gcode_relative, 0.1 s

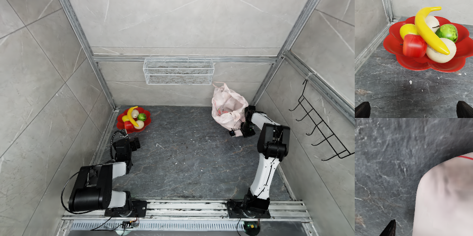R 449 -419 36, 14 -19 -97, 98 20 10, 44. L 356 361 102, 87 25 -43, 27 -96 0, 93. Camera -116 54 872, 65 0 -76, 0 -100 1

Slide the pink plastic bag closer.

T1 G91 G1 X0.0 Y0.0 Z0.0 A0.0 B-0.1 C0.2 S34.9
